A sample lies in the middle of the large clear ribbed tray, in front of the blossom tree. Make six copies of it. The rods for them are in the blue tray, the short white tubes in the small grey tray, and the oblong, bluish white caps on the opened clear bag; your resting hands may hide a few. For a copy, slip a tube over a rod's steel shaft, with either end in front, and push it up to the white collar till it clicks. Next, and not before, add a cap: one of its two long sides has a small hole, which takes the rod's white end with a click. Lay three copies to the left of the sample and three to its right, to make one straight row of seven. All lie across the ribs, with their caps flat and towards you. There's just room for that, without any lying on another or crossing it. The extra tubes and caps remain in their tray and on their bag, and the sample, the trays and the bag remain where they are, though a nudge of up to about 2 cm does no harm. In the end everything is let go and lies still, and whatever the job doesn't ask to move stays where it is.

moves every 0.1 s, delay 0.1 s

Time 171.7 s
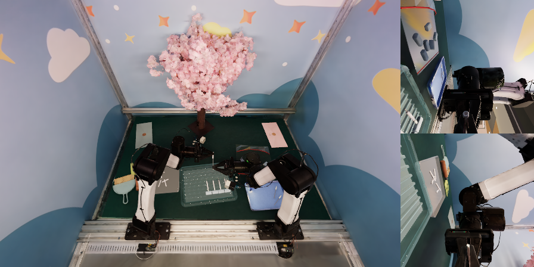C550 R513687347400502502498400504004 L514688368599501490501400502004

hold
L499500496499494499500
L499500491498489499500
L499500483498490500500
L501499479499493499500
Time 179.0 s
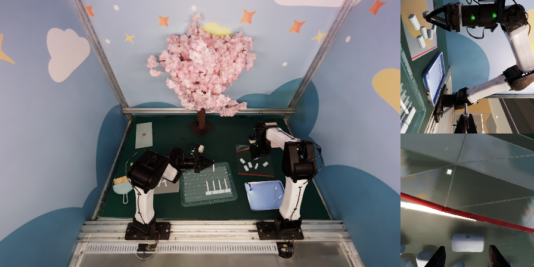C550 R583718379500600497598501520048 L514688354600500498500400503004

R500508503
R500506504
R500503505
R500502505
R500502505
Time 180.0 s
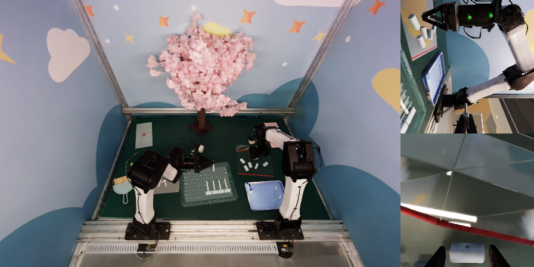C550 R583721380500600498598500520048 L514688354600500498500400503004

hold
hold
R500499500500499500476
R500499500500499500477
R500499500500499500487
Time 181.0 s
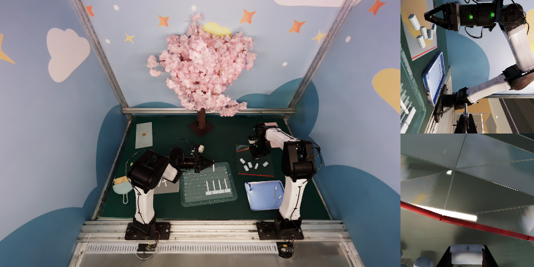C550 R583719379500600497598501520030 L514688354600500498500400503004

R466456470499503527500
R449451458499505537500
R438452447497506544500
R431457443496507548500
R427463444494506550500
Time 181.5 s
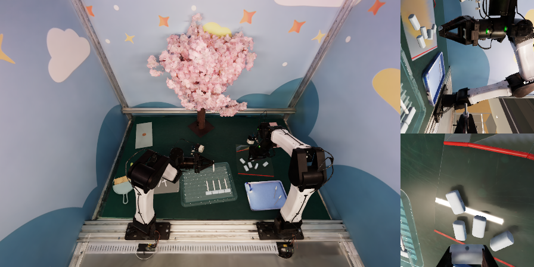C550 R569707367467594495593533517030 L514688354600500498500400503004

R424465447495506551500
R421463452496505552500
R421461455497505553500
R422458458498504554500
R424456461498504555500
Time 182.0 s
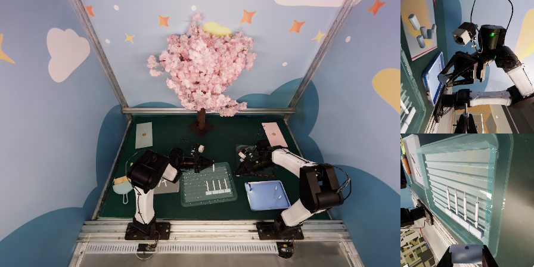C550 R542702342423562490563578502030 L514688354600500498500400503004

R430454470499502551500
R434451478501502549500
R440452482502501546500
R443454479502499544500
R454457485502498538500
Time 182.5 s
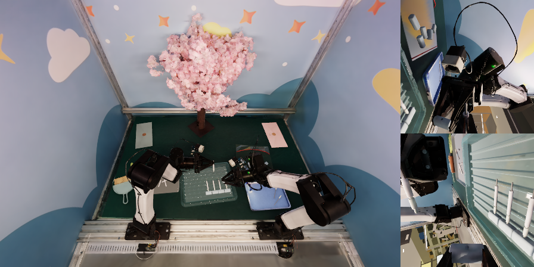C550 R524700334405531493531595495030 L514688354600500498500400503004

R465455492503498534500
R475453497505498530500
R483455502507498525500
R491459503508498520500
R497465503509498514500
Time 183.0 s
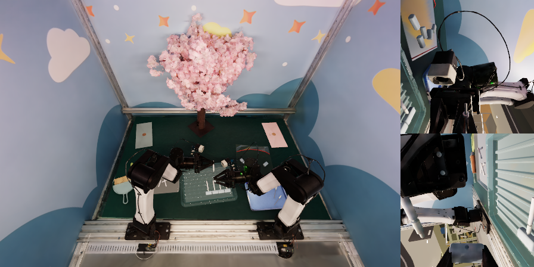C550 R515697335401512493513599489030 L514688354600500498500400503004

R500470501509498510500
R500477501509499507500
R500482501508499506500
R500484501507499505500
R500485502507500504500
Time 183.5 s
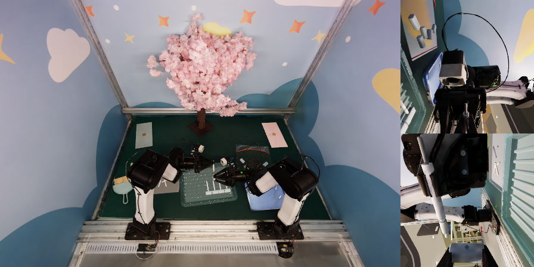C550 R514692335400503492504599491031 L514688354600500498500400503004

R500487502507500504500
R500488501506500503500
R500490501505500503500
R500493500504500502500
R500494500503500501500
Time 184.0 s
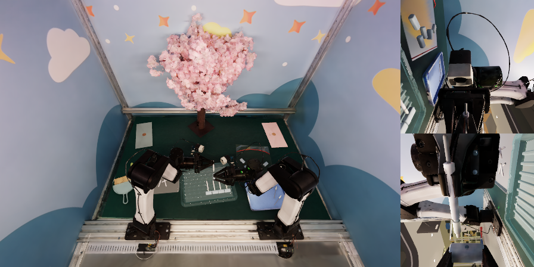C550 R513690335400501492502600494031 L514688354600500498500400503004

R500496500
R500498500
hold
R500504500
R501504500
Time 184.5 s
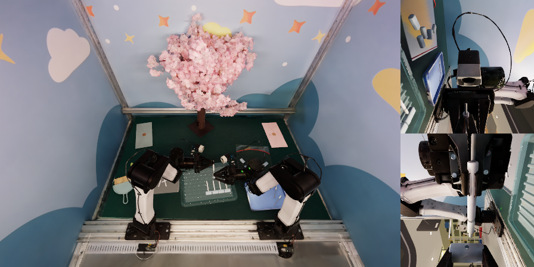C550 R513688335400500492500600498031 L514688354600500498500400502004

R501503500
R500502500
hold
hold
hold
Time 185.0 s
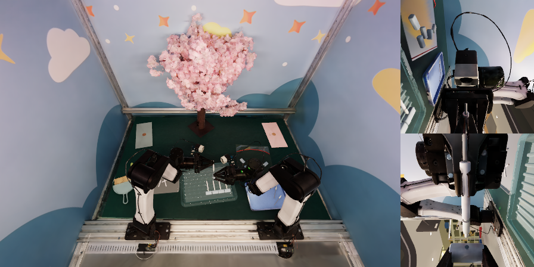C550 R513689335400500492501600497031 L514688354600500498500400502004

hold
R500500503
R500500506
R500500507
R500501507
R501503505
R501504504
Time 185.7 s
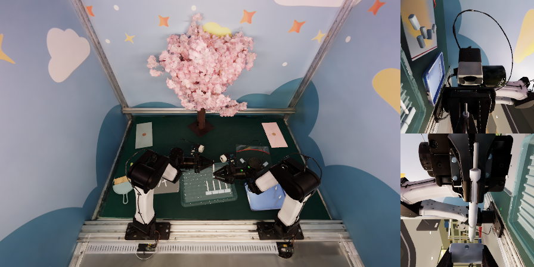C550 R513687336400500491500600498031 L514688354600500498500400502004

R501504503
R501504504
R501504504
R501504503
R501504502
R500503501
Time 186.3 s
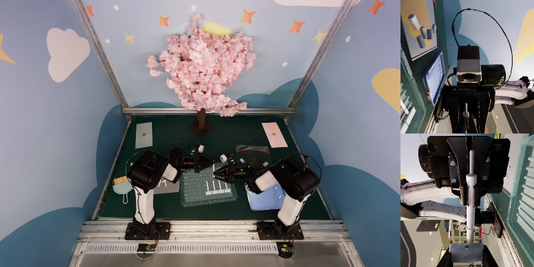C550 R513688337400500492500600498031 L514688354600500498500400502004

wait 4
R500499503500502500500
R500500506500504500500
R500500507500504500500
R500500509500506500500
R500500512500507500500
